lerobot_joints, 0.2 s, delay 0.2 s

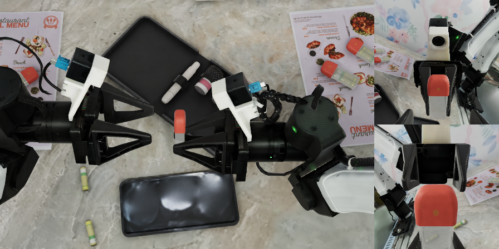R joints 30 99 28 70 -60 25, 235 -2 178, 0 100 -1, 90 0 -44, 25. L joints -18 87 30 53 73 -22, 249 55 214, -2 -100 -1, -90 2 44, 56. Camera 3 -4 850, 36 0 -93, 0 -100 0
{"right_j1.pos": 30.4, "right_j2.pos": 98.5, "right_j3.pos": 27.9, "right_j4.pos": 69.8, "right_j5.pos": -60.0, "right_j6.pos": 25.1, "right_grip.pos": 27, "left_j1.pos": -17.7, "left_j2.pos": 87.1, "left_j3.pos": 30.3, "left_j4.pos": 53.2, "left_j5.pos": 73.0, "left_j6.pos": -21.9, "left_grip.pos": 61}

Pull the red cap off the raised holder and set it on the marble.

{"right_j1.pos": 30.5, "right_j2.pos": 98.4, "right_j3.pos": 27.9, "right_j4.pos": 69.3, "right_j5.pos": -59.9, "right_j6.pos": 25.1, "right_grip.pos": 0, "left_j1.pos": -24.3, "left_j2.pos": 89.6, "left_j3.pos": 33.0, "left_j4.pos": 54.0, "left_j5.pos": 65.6, "left_j6.pos": -22.3, "left_grip.pos": 61}
